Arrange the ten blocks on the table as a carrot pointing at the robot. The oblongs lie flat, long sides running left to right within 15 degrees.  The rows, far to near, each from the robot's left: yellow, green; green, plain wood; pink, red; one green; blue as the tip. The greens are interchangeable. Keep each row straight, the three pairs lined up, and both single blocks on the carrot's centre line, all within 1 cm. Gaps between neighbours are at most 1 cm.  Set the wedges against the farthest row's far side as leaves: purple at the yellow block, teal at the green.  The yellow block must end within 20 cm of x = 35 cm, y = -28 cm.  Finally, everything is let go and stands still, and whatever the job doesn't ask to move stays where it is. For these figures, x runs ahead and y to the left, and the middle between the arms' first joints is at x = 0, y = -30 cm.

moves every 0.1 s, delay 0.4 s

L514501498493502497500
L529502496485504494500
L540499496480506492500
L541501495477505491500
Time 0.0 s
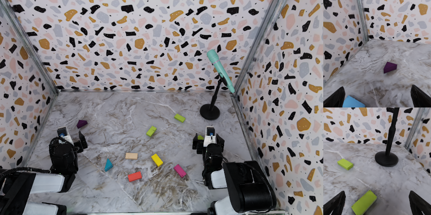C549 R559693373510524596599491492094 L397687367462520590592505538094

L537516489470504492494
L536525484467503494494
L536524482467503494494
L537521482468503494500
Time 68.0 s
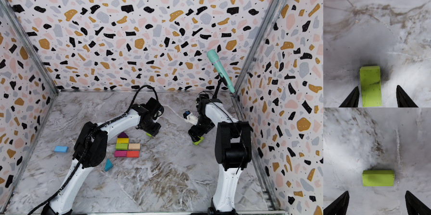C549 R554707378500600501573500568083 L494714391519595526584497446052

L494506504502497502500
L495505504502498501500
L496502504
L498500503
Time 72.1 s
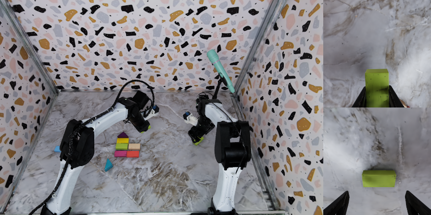C549 R554707377500600501573499568083 L483703389525595519559500419028

L486506481499532499490
L489509482499529499490
L491512483499525499504
R501507499 L496519485498518498500
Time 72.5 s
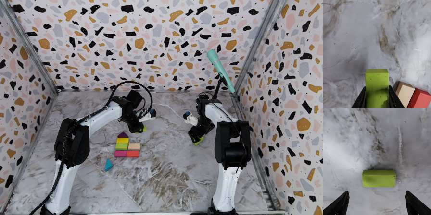C549 R554707377500600501573499568083 L477704386529595511534501406028

R502514499 L499523487498512498490
R502515499 L502519491498507498490
R502520497 L503518495499505497490
R502521497 L504517496499503497504
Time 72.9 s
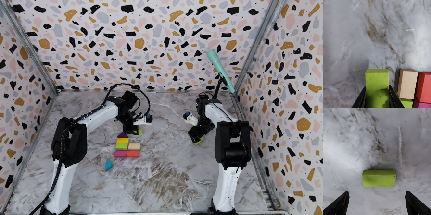C549 R554707378500600501573499568083 L473706383530595505511501401028

R502523497 L503519495499503497490
R502522496 L502519494498502498493
R502522496 L500516493498502498493
R501522495497500500500 L498513492498502498493
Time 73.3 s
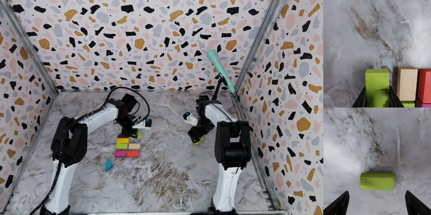C549 R554709378500600503573498568083 L472710382530595503505501400028

R501522495496500500500 L496512490498502498490
R501521494496500500500 L495509491498502498490
R501520494496500500500 L498504493499502497490
R502518494496500500500 L502499496500502497490
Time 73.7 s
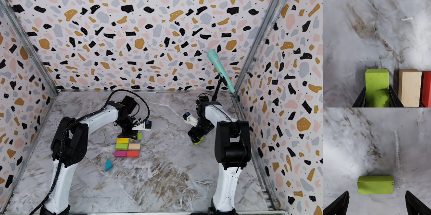C549 R554710379500600504574497568083 L472713381530595503504501400028

R502517493496500500500 L503498497500502497490
R502517492496500499500 L504498496500502497504
R501517492496500499500 L504498496500502497500
R501515493496500500500 L504498496500502497490
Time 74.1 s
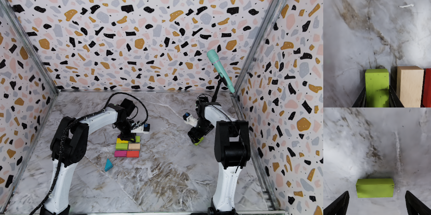C549 R554712380500600504574497568083 L470716379529596501505499400028

R501509496 L503499496500502497490
R500503499 L502500497
L501500498
hold
